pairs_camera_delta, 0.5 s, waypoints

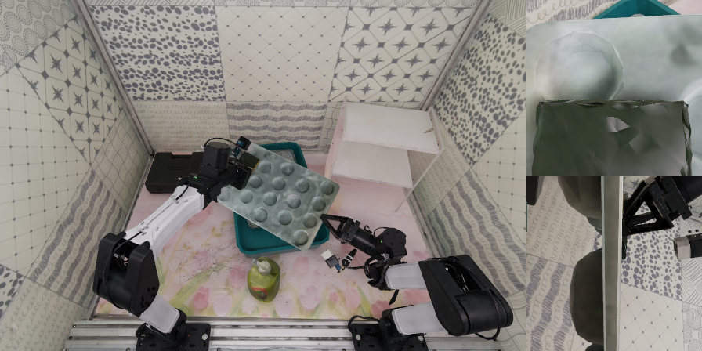R 186 129 782, -84 -48 27, -12 -32 -94, 4. L -64 -26 849, 39 -23 89, 84 49 -24, 51. Camera 884, 0 -64 -77

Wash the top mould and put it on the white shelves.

R: position x=+2 y=-8 z=-13 rotation rx=+4.5 ry=-0.4 rz=+1.3 grip=-4 | L: position x=-45 y=+56 z=-23 rotation rx=+3.5 ry=-0.3 rz=-0.7 grip=-4
